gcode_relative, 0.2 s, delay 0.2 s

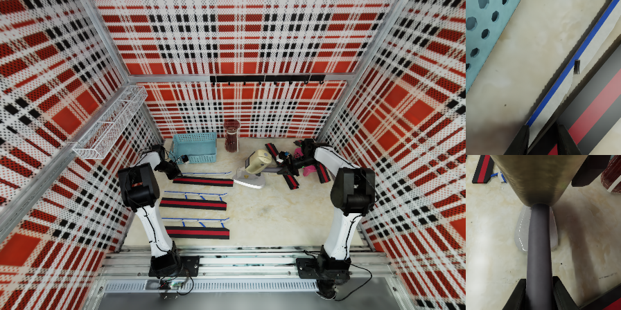R 417 -182 112, 5 74 -67, 100 -7 0, 24. L 446 384 20, 22 -32 -92, -81 -58 1, 27. Camera -43 58 798, 64 1 -77, 1 -100 0

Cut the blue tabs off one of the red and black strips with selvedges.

T1 G91 G1 X3.2 Y-13.5 Z3.3 A-0.1 B-1.4 C0.4 S0.0
T2 G91 G1 X-5.3 Y-6.1 Z22.6 A-0.5 B-0.2 C-1.3 S27.4
